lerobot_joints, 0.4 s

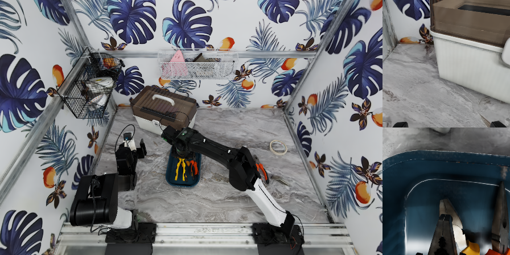R joints 54 141 130 -66 14 56, 344 103 70, 31 4 -95, -5 -100 -6, 28. L joints 6 83 18 53 0 0, 379 338 134, 97 9 -23, 10 -100 0, 63. Camera -134 61 882, 63 0 -78, 0 -100 1
{"right_j1.pos": 54.5, "right_j2.pos": 140.9, "right_j3.pos": 130.1, "right_j4.pos": -66.1, "right_j5.pos": 13.7, "right_j6.pos": 56.1, "right_grip.pos": 30, "left_j1.pos": 5.6, "left_j2.pos": 83.0, "left_j3.pos": 17.5, "left_j4.pos": 52.7, "left_j5.pos": -0.3, "left_j6.pos": -0.3, "left_grip.pos": 67}

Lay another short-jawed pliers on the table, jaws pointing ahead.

{"right_j1.pos": 54.4, "right_j2.pos": 135.9, "right_j3.pos": 130.6, "right_j4.pos": -66.1, "right_j5.pos": 15.4, "right_j6.pos": 55.9, "right_grip.pos": 0, "left_j1.pos": 5.6, "left_j2.pos": 83.0, "left_j3.pos": 17.5, "left_j4.pos": 52.7, "left_j5.pos": -0.3, "left_j6.pos": -0.3, "left_grip.pos": 68}
